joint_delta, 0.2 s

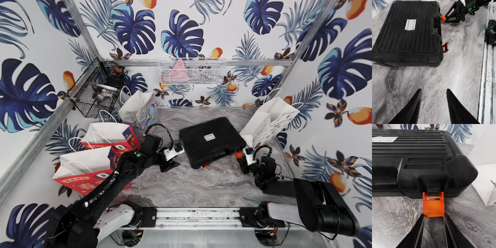R joints -6 80 7 38 -22 -15, 295 -274 26, 79 29 -54, 34 -94 0, 34. L joints -24 66 45 -35 31 36, 231 111 145, 24 -66 -71, -93 -36 2, 47. Camera -55 58 798, 63 0 -78, 0 -100 0

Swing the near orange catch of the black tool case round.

R534430614229548485495 L500500500500500500501
